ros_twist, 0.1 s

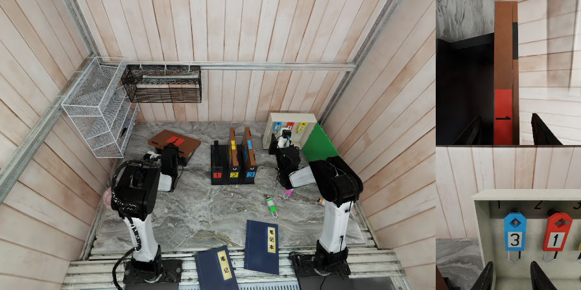R 521 -228 151, 100 -4 0, -4 -100 0, 42. L 494 284 96, 93 15 -32, 34 -14 93, 53. Camera -106 90 878, 62 -3 -78, -4 -100 1

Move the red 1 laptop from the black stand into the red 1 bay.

right_twist: {linear: {x: 0.000, y: 0.000, z: 0.000}, angular: {x: 0.00, y: 0.00, z: 0.00}}
right_gripper: {position: 0.042}
left_twist: {linear: {x: 0.031, y: 0.001, z: -0.014}, angular: {x: 0.00, y: 0.00, z: 0.00}}
left_gripper: {position: 0.052}
